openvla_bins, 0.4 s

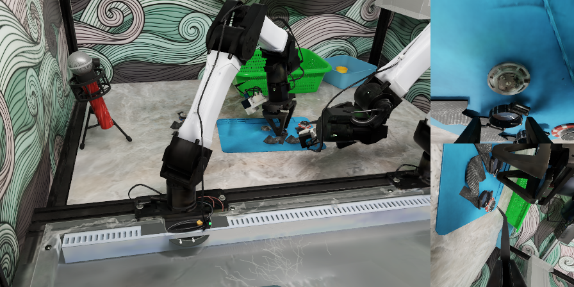R 297 -58 1016, -17 -17 97, -34 -92 -22, 8. L 194 -47 1132, 16 90 41, 50 -43 75, 48. Camera 557, 2 -86 -51

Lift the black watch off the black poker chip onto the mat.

128 128 128 128 128 128 0 115 116 111 131 136 135 130
